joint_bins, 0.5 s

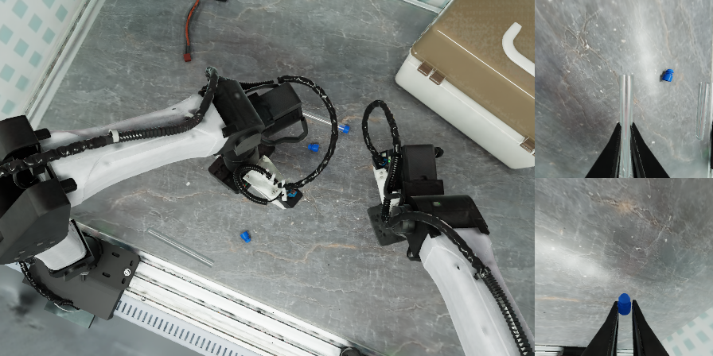R joints 26 96 61 -52 10 -14, 283 -205 60, 12 -15 -98, 62 -76 19, 14. L joints -38 109 78 -62 13 70, 245 74 63, -19 -14 -97, -95 29 15, 13. Camera 155 -5 751, 15 7 -99, 39 -92 0

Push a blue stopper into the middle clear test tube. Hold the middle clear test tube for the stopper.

138 105 100 165 139 63 0 134 146 151 112 145 88 0
